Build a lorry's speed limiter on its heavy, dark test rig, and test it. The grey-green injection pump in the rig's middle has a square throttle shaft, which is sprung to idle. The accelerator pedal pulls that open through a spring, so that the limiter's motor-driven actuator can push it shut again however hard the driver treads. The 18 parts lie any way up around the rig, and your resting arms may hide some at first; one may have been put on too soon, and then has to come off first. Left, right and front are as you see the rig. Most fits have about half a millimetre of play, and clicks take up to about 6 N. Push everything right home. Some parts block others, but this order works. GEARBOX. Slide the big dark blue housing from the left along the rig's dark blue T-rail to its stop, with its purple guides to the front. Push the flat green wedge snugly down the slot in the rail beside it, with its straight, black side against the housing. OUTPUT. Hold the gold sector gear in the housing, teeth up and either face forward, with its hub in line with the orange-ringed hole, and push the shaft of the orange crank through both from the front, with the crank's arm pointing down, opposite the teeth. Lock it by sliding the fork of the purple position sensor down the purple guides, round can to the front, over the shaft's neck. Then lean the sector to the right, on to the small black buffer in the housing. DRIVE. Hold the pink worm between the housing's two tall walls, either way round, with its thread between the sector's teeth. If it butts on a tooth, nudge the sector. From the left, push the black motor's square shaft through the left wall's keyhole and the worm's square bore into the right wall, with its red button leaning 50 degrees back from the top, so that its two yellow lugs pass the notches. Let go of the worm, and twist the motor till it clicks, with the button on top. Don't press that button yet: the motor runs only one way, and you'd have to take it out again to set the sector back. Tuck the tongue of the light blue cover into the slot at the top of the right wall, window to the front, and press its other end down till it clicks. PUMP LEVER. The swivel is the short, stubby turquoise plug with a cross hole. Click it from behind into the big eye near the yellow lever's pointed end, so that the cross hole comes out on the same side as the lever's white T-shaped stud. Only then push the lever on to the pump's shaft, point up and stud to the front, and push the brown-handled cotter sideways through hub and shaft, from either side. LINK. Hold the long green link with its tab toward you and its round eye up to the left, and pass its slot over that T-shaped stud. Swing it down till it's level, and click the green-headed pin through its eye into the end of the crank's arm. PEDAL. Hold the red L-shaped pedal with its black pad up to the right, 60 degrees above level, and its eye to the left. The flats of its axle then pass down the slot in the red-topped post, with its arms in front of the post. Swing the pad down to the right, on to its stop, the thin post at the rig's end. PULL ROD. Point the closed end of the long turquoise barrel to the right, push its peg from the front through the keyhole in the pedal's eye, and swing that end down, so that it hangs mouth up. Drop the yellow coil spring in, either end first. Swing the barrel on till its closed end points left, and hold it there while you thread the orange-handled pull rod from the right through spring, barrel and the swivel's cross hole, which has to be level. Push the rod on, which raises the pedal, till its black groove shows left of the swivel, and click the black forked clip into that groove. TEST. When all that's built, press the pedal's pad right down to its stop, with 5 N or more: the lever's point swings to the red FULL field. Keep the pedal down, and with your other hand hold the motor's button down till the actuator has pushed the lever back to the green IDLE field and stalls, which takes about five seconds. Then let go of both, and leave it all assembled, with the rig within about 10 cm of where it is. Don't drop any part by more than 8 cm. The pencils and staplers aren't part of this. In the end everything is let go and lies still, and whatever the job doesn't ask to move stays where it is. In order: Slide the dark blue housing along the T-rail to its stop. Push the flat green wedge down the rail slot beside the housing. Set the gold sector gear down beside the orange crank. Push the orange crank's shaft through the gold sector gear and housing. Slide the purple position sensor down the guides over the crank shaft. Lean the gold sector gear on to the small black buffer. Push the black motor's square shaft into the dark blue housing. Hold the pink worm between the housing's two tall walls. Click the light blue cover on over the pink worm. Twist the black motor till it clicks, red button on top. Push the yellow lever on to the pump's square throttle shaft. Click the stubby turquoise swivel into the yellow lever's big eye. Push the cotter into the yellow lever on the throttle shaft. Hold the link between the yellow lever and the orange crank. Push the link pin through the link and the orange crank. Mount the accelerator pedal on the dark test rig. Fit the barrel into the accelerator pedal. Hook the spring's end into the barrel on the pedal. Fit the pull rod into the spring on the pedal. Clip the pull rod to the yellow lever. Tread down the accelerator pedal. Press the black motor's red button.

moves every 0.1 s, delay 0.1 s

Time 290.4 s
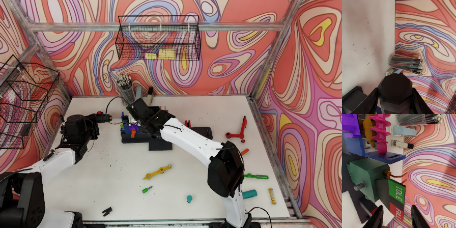C550 R481663385498561579496421561039 L411678390495541591498409541045

hold
hold
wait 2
L502503499496500500490
L503506498492500500490
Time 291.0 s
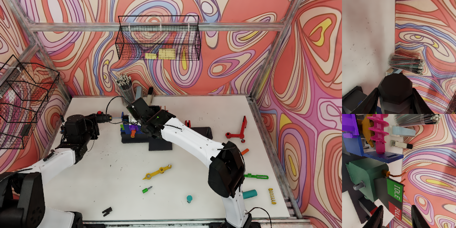C550 R481662385498560580497420560039 L411678390495542591498409541045

L504506498490500500490
L505504499487501500490
L507506499484501500490
L508506499482501500490
